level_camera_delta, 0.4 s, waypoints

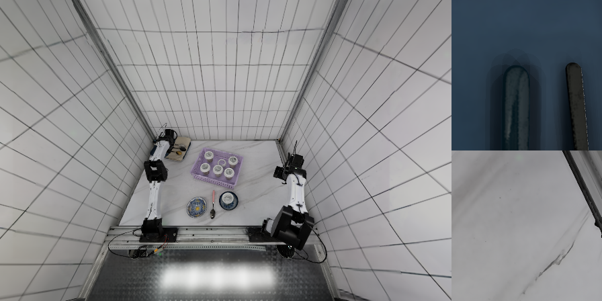R 358 740 413, 21 88 43, 90 0 -43, 86. L -492 857 741, -46 80 38, 24 -30 92, 27. Camera 901, 0 77 64, 100 0 0

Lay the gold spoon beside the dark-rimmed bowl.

R500500500500500500500 L503528499495502499499
